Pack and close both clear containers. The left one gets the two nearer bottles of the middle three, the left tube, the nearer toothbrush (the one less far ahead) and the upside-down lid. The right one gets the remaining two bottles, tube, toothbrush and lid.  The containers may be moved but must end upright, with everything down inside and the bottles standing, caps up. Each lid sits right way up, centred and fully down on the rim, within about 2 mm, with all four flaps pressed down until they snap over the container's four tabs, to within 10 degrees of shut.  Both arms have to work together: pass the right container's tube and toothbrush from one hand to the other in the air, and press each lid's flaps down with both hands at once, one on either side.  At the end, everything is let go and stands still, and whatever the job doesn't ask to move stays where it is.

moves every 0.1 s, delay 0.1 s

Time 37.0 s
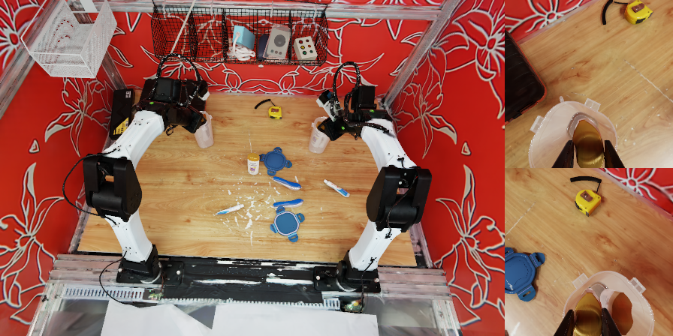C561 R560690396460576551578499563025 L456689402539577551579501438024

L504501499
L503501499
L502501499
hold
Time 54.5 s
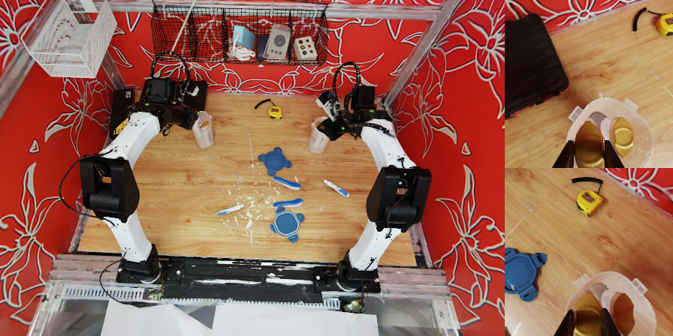C561 R559690396459576551578500563024 L449689406530575559589500455024

L500504500
L500504500
L500504500
L500504500
L500504500
L500504500
L500503500
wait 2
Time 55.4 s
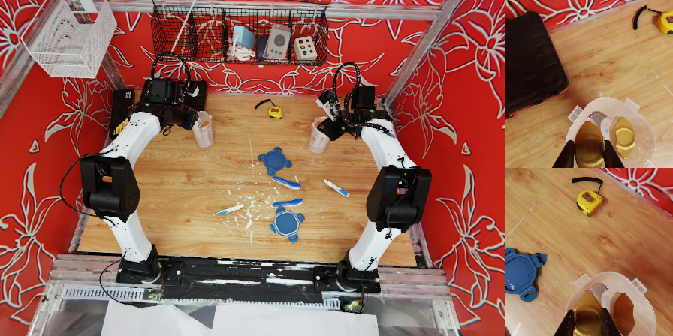C561 R559690396459576551578500563024 L449690406530576558589499455024

hold
hold
R500501500500500500514 L500500500500499500514
R500501500500500500506 L500500500500499500506
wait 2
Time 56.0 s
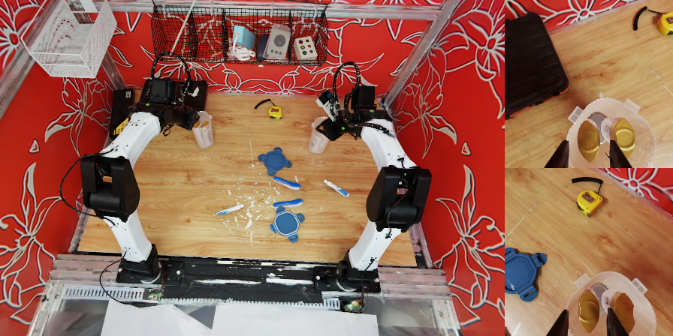C561 R559690396459576551578500563032 L449689406530575559589500455031

hold
hold
hold
R500493500 L500499499
R500485500 L500498499
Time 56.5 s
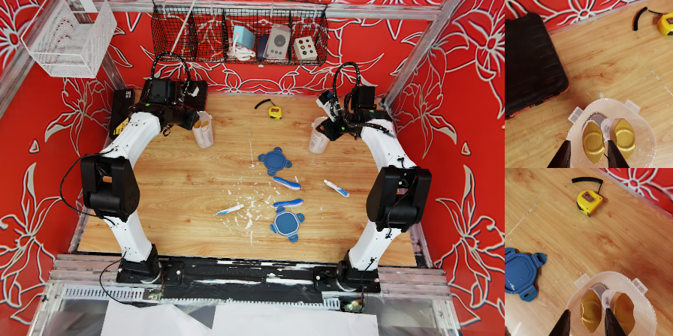C561 R559691396459576551578500563030 L449690406530575559589499455029

R499476499499499499500 L500496499
R499469499500497498500 L500495499
R493473487499492495500 L500492499
R488485474496487492500 L500489500
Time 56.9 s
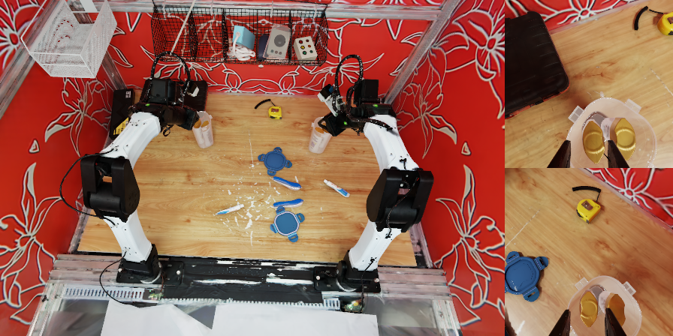C561 R559683397459575552577498564030 L449690406530576558589499455029

R481495461494483490514 L501486500
R477494455495481489514 L501483502
R480492458497483490509 L501484502
R482497457497484490500 L500484501
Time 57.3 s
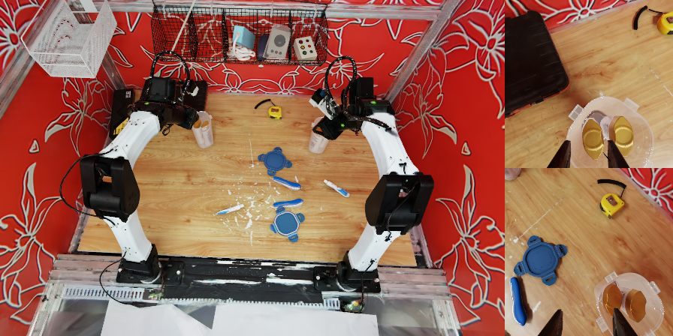C561 R553681388457580542565495576043 L449688406530576558589499455029

R483507455495483489500 L500485500
R485512459494485489500 L501485500
R486517459494484489500 L501484501
R488519459495483489500 L501482501
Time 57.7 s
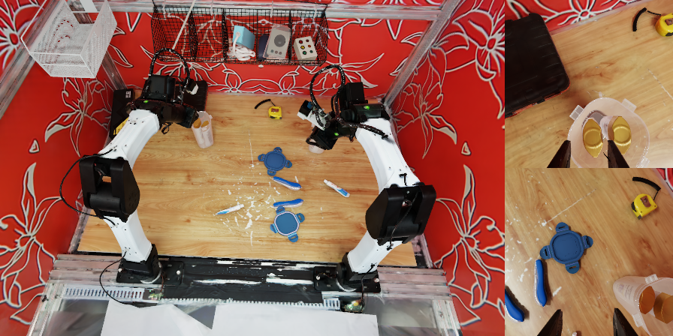C561 R546681377457584533551492586044 L449687406530576558589499455029

R491518463496485490500 L501483501
R491520464496484491500 L501483501
R491523464496483490500 L500484500
R492524466496484491500 L500483500
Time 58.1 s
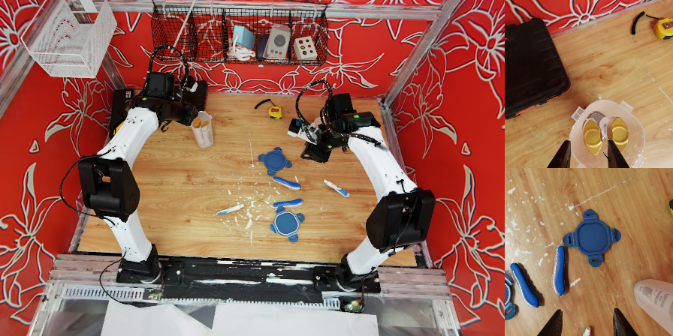C561 R541687366460588523536492593044 L449684406530576558590499455029

R492525465496484491500 L501483500
R493525465497483491500 L501483499
R493524467498484491500 L501483500
R492525468499483490500 L500483500
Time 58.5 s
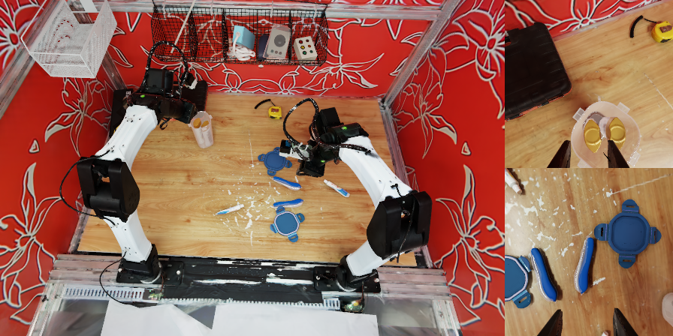C561 R537695355463592512519495598044 L449681406530576558590499455029

R492527469499483490500 L501482500
R493526471499484491500 L501483500
R495525474498484491500 L501484499
R496522478499485491500 L500487499
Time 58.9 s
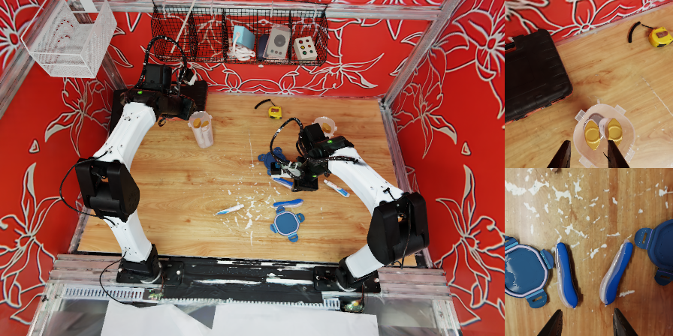C561 R533704345469595503501497600044 L449677406530575559590500455029

R497520481499486491500 L500489499
R500516486499490493500 L501492500
R502516491498493494500 L501492500
R504517493498494494500 L501493500
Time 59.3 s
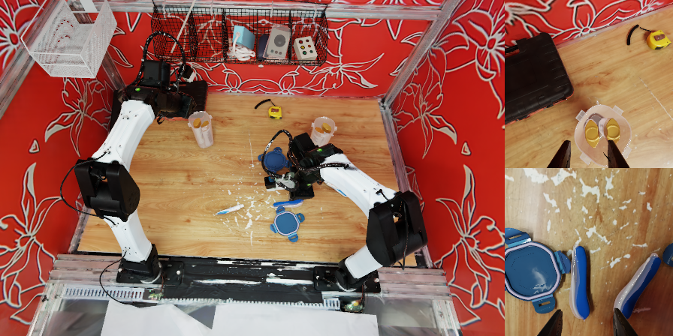C561 R531709340474597500488497599044 L449674406530575559590499455029

R503519493497494494500 L501492500
R503519492496494494500 L501491500
R503519494496496495500 L501492500
R503518494496497495500 L500493500
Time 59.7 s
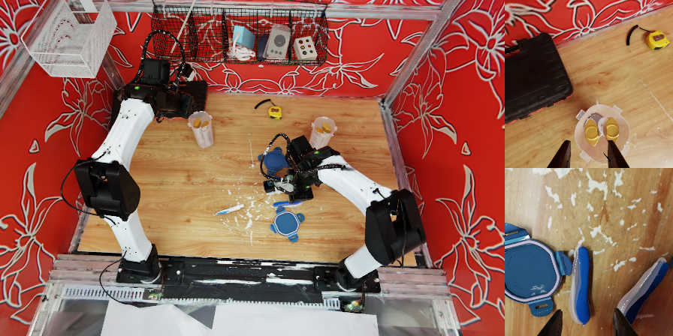C561 R531712339476597499484497599044 L449673406530575559590499455029

R504518495497498496500 L500494501
R503518495497498496500 L500493501
R504516495497499496500 L501493501
R503513495496499496500 L501494501
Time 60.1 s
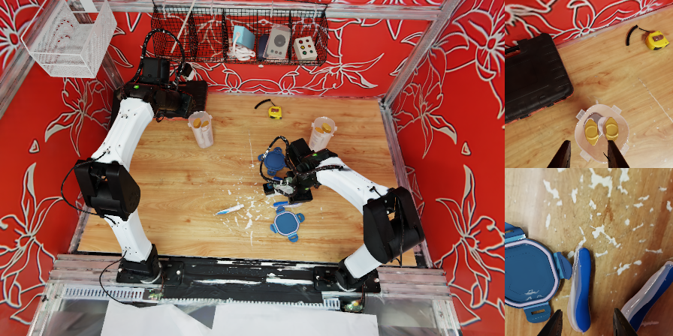C561 R531715339476597499483497598044 L449672406530576558590499456029

R503510495496499496500 L501495501
R504509494496499496500 L501495501
R504508494496499496500 L501495501
R504508494496499496500 L501496500
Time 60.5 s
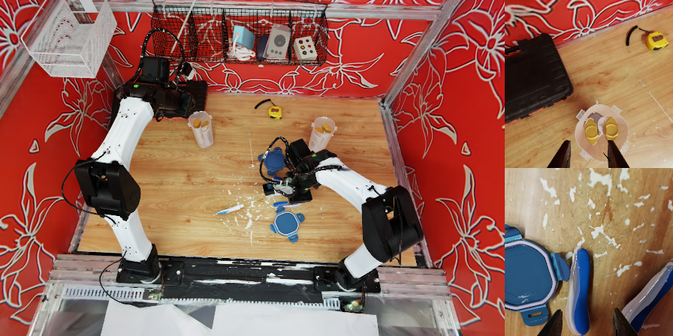C561 R531716339477597499482496598044 L449672406530576558590499456029

R504507494496499496500 L500498500
R503505495497499497500
R502501497
R501500498
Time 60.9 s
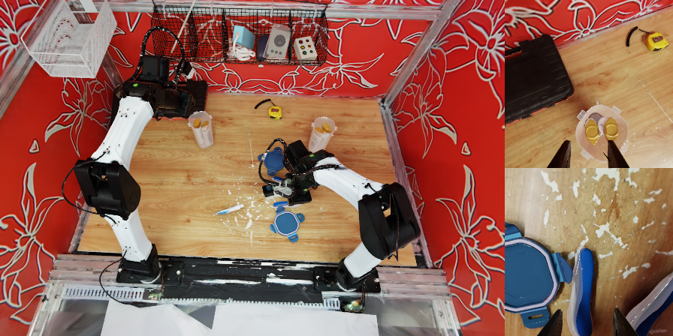C561 R531718339479598497482499598044 L448671406529576558590499456029

hold
hold
hold
R499498501
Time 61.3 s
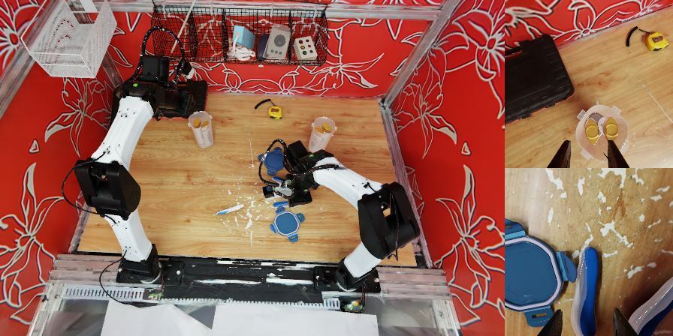C561 R532718338480598496481501598044 L448671406529576558590499456029

R499498502
R499498502
R499499502
hold
hold
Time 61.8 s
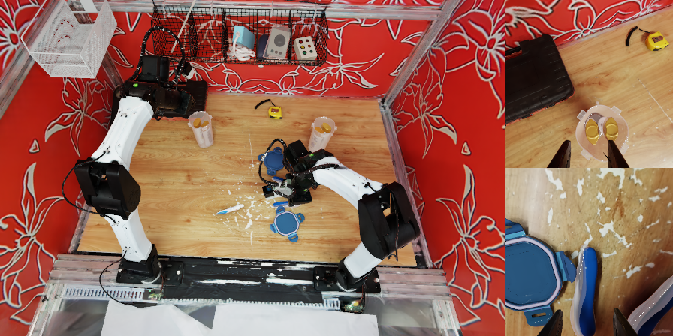C561 R532718338480598496481500598044 L448671406529576558590499456029

hold
R498505500501502501500
R497510500501504501500
R497515499501504501500
R499517498500503500500
R500516499
R500514499
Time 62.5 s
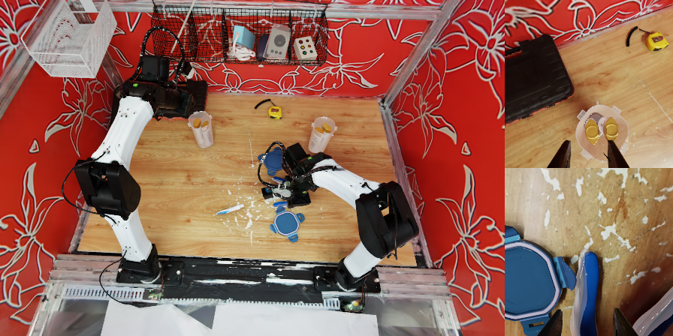C561 R531721338480598496482500598044 L448671406529576558590499456029

R501513498
R502513497
R502513496
R502511497
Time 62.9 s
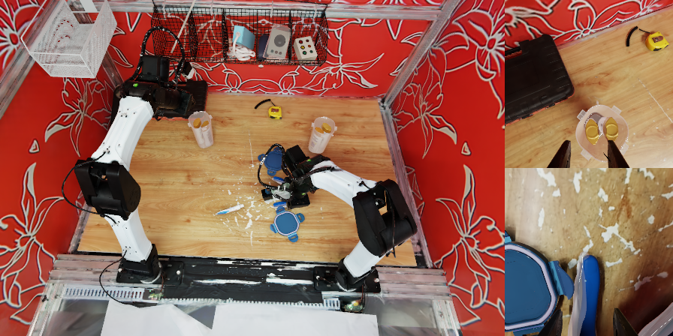C561 R531724338480598497483500598044 L448671406529576558590499456029

R501508497
R501506498
R502505498
R502505497
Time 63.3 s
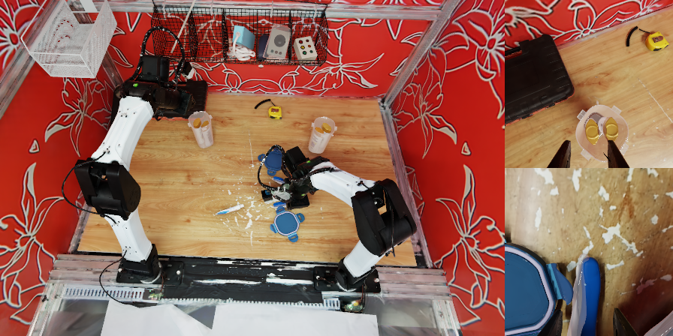C561 R531725338479598497483499598044 L448671406529576558590499456029

R502505497
R502504497
R501502499
hold
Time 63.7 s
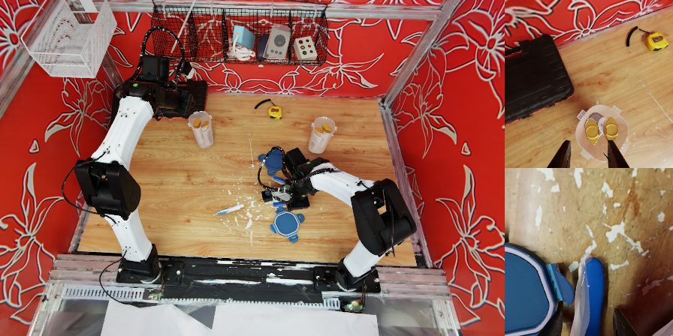C561 R531726337480598497484500599044 L448671406529576558590499456029

hold
hold
R500501499499500500460
R500501499499500500460
